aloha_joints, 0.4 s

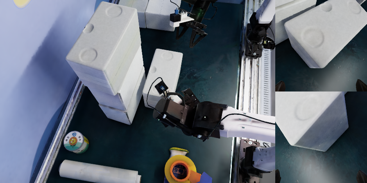R joints 12 87 61 -34 -37 -13, 324 -134 155, 24 67 -70, 63 -66 -40, 96. L joints -3 81 65 -45 36 24, 322 182 198, 34 -62 -71, -67 -69 27, 95. Camera 304 477 896, 19 -40 -90, -96 -25 -10
[-0.056, 1.411, 1.136, -0.778, 0.636, 0.423, 0.98, 0.215, 1.521, 1.063, -0.592, -0.645, -0.232, 0.99]

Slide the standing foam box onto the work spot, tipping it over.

[-0.047, 1.528, 1.030, -0.656, 0.748, 0.384, 0.99, 0.290, 1.622, 1.106, -0.575, -0.740, -0.216, 1.00]
